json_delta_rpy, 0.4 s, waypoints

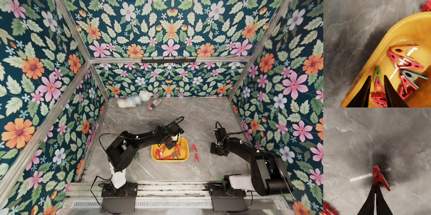R 220 -304 16, 17 -7 -98, -30 -96 2, 4. L 272 8 56, 26 -16 -95, -83 -54 -14, 26. Camera -109 54 904, 63 1 -77, 0 -100 -1

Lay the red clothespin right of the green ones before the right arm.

{"right": {"position": {"x": 10.0, "y": 0.0, "z": 2.1}, "rotation": {"roll": 0.5, "pitch": -0.7, "yaw": -0.5}, "grip": 0.20}, "left": {"position": {"x": 0.3, "y": -0.2, "z": -0.7}, "rotation": {"roll": 0.1, "pitch": 0.0, "yaw": 0.0}, "grip": 0.29}}
